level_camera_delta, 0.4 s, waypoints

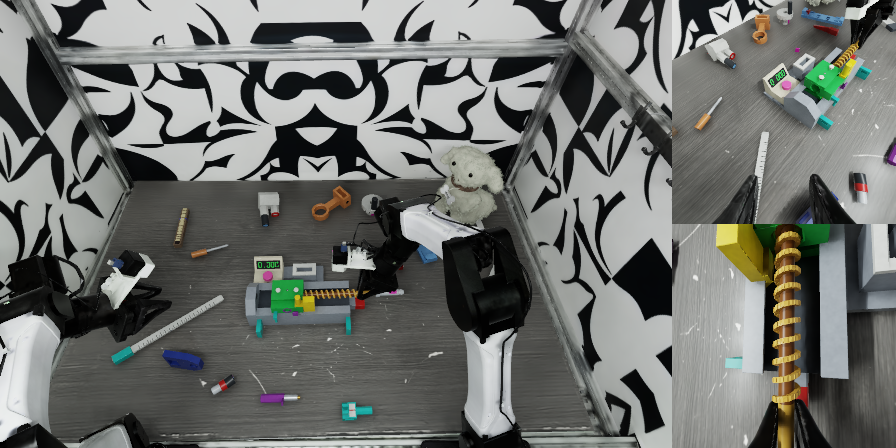R 57 796 462, -48 85 -22, -3 24 97, 10. L -334 666 374, 60 57 56, 67 1 -74, 34. Camera 861, 0 77 64, 100 0 0

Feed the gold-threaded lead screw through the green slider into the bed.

R477499499500500499490 L500500500500500500499
